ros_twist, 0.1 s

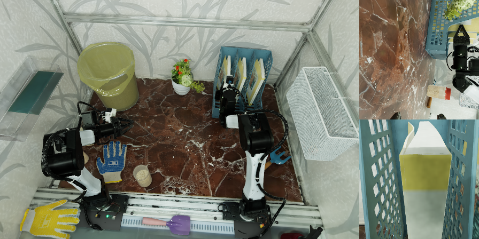R 599 -225 148, 100 -6 -6, -7 -100 0, 17. L 343 239 108, 49 -82 -28, 13 -25 96, 28. Camera -143 -29 938, 54 3 -84, 6 -100 0

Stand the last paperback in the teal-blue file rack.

right_twist: {linear: {x: 0.000, y: 0.002, z: 0.004}, angular: {x: 0.00, y: 0.00, z: 0.00}}
right_gripper: {position: 0.000}
left_twist: {linear: {x: 0.000, y: 0.000, z: 0.000}, angular: {x: 0.00, y: 0.00, z: 0.00}}
left_gripper: {position: 0.028}
